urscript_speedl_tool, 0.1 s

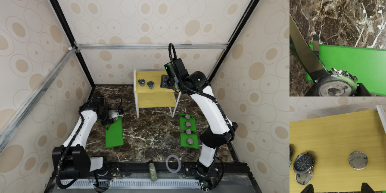R 131 463 497, -12 63 77, 99 14 4, 58. L -210 717 395, 29 91 29, 23 23 -95, 47. Camera 876, 1 77 64, 100 -1 0

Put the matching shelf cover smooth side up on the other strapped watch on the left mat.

speedl(in_tool([0.027, 0.027, 0.018, -0.09, 0.01, -0.11]), a=5) # right
rq_move(100) # right
speedl(in_tool([-0.063, 0.037, 0.098, -0.23, -0.39, 0.36]), a=5) # left
rq_move(143) # left
